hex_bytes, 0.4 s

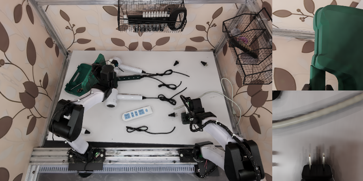R 288 932 308, -5 94 35, 99 0 12, 21. L -251 739 553, -56 20 80, 23 97 -8, 17. Camera 946, -1 88 47, 100 2 0

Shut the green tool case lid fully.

8308017777147EEADFFFF6E67919D3514802627FFF
